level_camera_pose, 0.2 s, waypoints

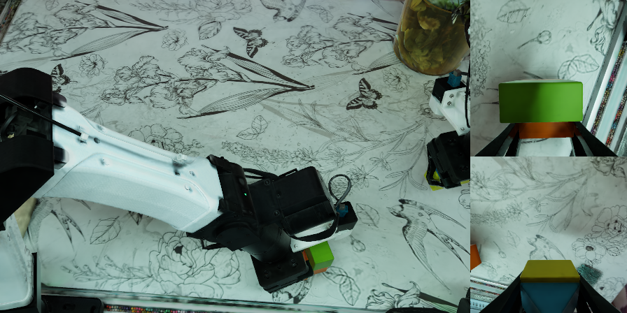R 319 587 360, -4 98 19, 97 0 25, 59. L 88 673 262, 39 91 10, 27 -1 -96, 59. Camera 701, 1 83 55, 100 -1 0
R580647340496598519597500525059 L522668316539591510527499404059

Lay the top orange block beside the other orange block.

R580647340496598519597499525019 L522669316539592511527500404019
